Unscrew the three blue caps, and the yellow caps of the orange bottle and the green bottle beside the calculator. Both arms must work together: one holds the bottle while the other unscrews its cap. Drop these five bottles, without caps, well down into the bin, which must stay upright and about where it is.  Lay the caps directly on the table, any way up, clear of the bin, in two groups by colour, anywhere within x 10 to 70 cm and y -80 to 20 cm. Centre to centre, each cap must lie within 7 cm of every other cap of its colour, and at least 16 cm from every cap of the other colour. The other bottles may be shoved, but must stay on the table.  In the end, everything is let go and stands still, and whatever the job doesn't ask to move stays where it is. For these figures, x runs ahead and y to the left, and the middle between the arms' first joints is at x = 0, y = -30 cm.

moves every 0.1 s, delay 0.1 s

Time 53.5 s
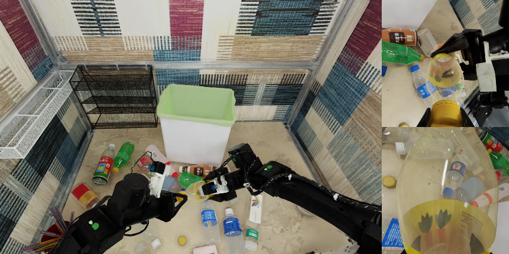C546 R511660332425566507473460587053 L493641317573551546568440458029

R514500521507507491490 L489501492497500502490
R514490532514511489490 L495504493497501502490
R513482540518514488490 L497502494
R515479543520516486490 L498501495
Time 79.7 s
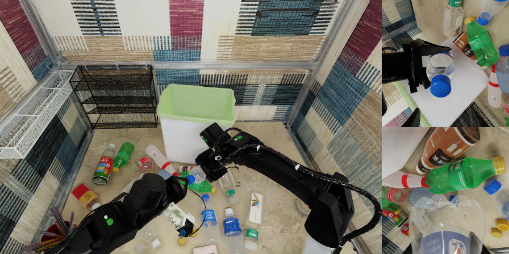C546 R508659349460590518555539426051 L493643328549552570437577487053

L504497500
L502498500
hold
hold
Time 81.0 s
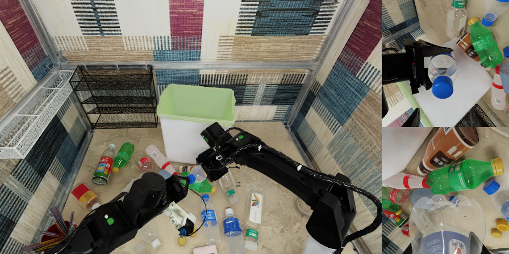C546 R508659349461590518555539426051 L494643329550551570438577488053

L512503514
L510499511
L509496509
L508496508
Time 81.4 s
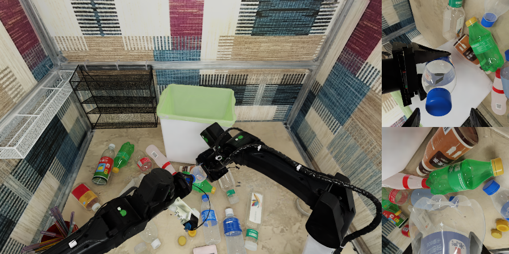C546 R508660349461590518555538426051 L497647333549552569437576487053

L508497507
L508498507
L508498508
L506497506
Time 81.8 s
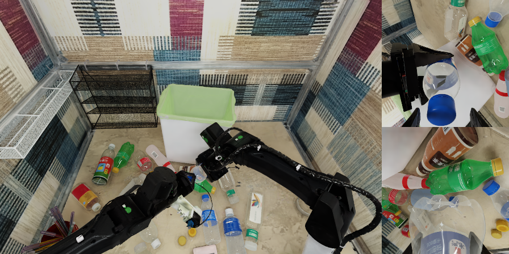C546 R508660349461590518555538426051 L499648335550552569437577487053

L504496504
L503494502
L502494502
L502495502
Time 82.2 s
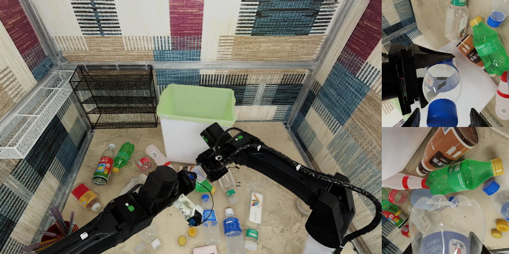C546 R508660349461590518555538426051 L499648336550552570437577488053

L502495501
L502496501
L502496501
L502496501
L501496501
L501495500
L501496500
L500497500
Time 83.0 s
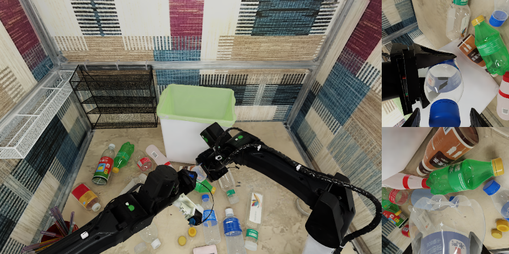C546 R508660349461590518555538426051 L500647336550551570438577488053

hold
hold
L500500500500500500460
L500500500500500500460
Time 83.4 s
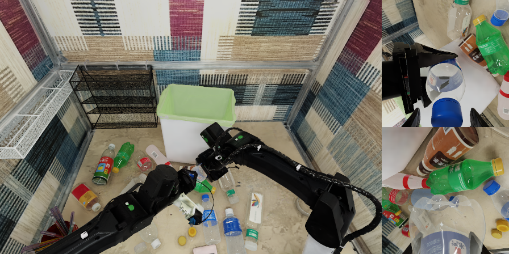C546 R508660349461590518555538426051 L500647336550551570438578489034

L500500500500499500466
L500499500500500500472
L500499500500500500472
L500499500500500500472
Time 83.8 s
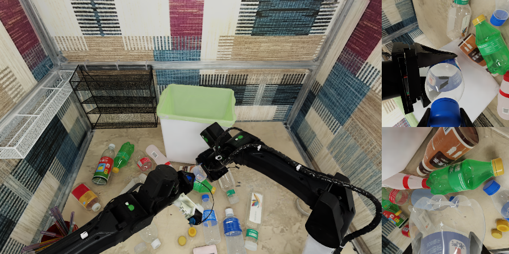C546 R508660349461590518555538426051 L500647336550551570438577488029

L500499500487488484490
L500499500474476468490
L500500500463466454490
L501499500458460447490
L501499500455458443490
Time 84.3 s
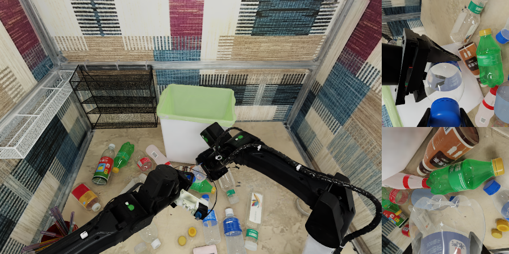C546 R508660349461590518555539426051 L500647336550552569472585455029

L501498500454457442490
L500498501454456441490
L501497501454456440490
L501497501453456440490
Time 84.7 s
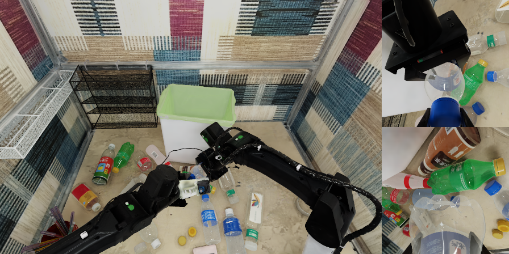C546 R508660350461590519555539426051 L500647336550554568539555427029

R501500498 L501497501453456440490
R500500497 L501497501453456440490
R499500496 L500497502454455440490
R498500496 L500498502467467456490
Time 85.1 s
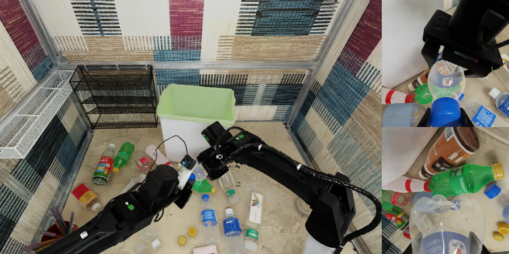C546 R509660351462590520554539426051 L501646336553554565582489443029

R498500496 L500497503480479472490
R498500496 L499497503490488485490
R498500496 L499498503496493492490
R498500496 L499498503499496496490
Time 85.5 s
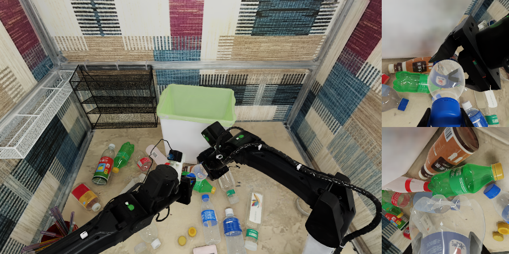C546 R509660351462590520554539425051 L501646336554554565584462461029

R498500497 L499498503500497498490
R498500497 L498498503
R498500497 L498498503
R498500497 L499498503
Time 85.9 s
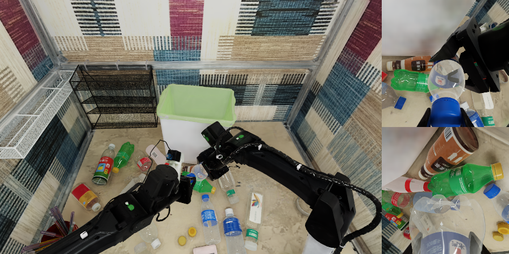C546 R509660351462590520554539425051 L501646336554554565584460463029

R498500497 L499498503
R498500497 L499498503
R498500497 L499498503
R498500497 L499498503
R499500497 L499498502
R499500497 L499498502
R500502499 L492493494
R502503502 L486486486
R504504503 L482484481
R510506507 L481483480
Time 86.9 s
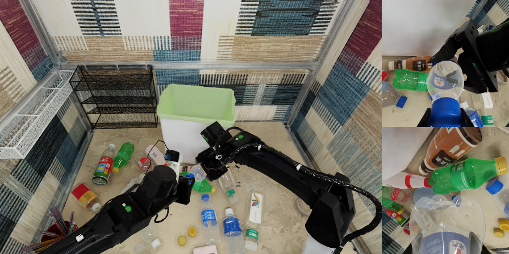C546 R506659349458589517554540426051 L499643333554553565584460463029

R514500512505502496490 L483493489500499503490
R514491517510504496490 L486509494497501507490
R515477522517507498490 L486527497493503513490
R516464526523509499490 L484536499491503517490
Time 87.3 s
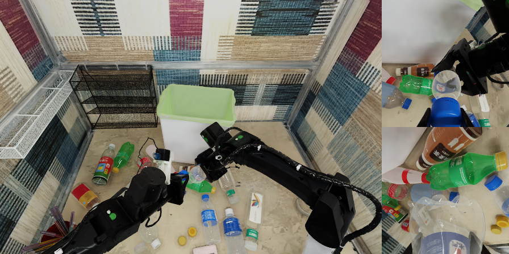C546 R506659348459590516557539427051 L494637334551548571585461465029

R518451529528511500490 L483539499490505519490
R520443532530512501490 L483540497489506520490
R520454530526512501490 L486533494490507517490
R522455530525514501490 L487531492490508515490
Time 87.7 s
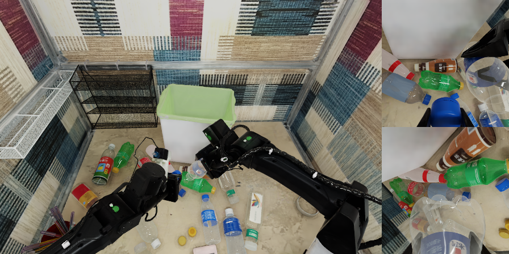C546 R507647350456583534553554435051 L488645338541558570591474469029

R523453529526515501490 L486531492490508515490
R522455527524514501490 L487529491489508514490
R524450525525515503490 L487531490488509514490
R527447524525517504490 L486531489487509514490
